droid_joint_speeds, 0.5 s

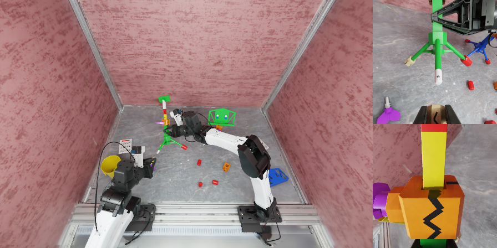R joints 44 122 92 4 -28 31, 379 170 187, 26 88 -40, 63 -47 -62, 20. L joints -12 14 22 -34 14 -18, 202 224 183, 80 -41 -43, -25 -89 37, 20. Camera -120 75 863, 63 -2 -78, 0 -100 3

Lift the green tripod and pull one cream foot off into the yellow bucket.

[0.00, 0.00, 0.00, 0.00, 0.00, 0.00, 0.99, 0.00, 0.00, 0.00, 0.00, 0.00, 0.00, 0.92]
